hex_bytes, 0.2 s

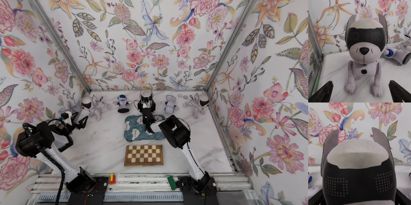R -60 673 579, -4 -1 100, 100 4 4, 87. L -527 689 453, 37 1 93, 93 -1 -37, 91. Camera 796, 0 77 64, 100 0 0

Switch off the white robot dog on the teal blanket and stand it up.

7FB8197027DA7FF80212380A8028797B17FA81B10B
